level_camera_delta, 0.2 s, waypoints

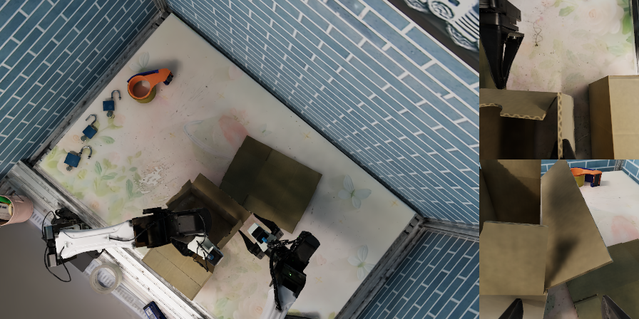R 31 1189 -105, -68 40 62, 68 5 73, 60. L -94 1122 -144, 43 83 -35, -62 0 -78, 2. Camera 1355, 0 100 8, 100 0 0

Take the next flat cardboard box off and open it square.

R501494502502501495501 L503497499499499498498
